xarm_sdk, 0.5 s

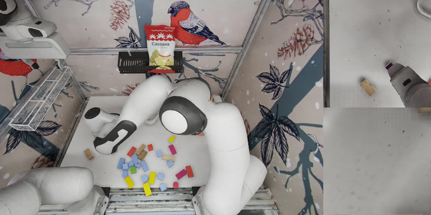R 262 245 108, -2 3 -100, 77 63 0, 57. L 339 353 578, -3 0 -100, -1 -100 0, 78. Camera -120 -58 881, 65 0 -76, -1 -100 0
right.set_servo_cartesian([262.2, 245.1, 108.4, -179.9, -2.1, 129.2])
right.set_gripper_position(623)
left.set_servo_cartesian([339.3, 352.7, 578.3, -180.0, 1.5, -0.8])
left.set_gripper_position(846)

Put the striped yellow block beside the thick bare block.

right.set_servo_cartesian([271.0, 329.2, 90.0, -180.1, -0.1, 131.7])
right.set_gripper_position(554)
left.set_servo_cartesian([339.1, 352.7, 578.2, -179.9, 1.5, -0.8])
left.set_gripper_position(850)
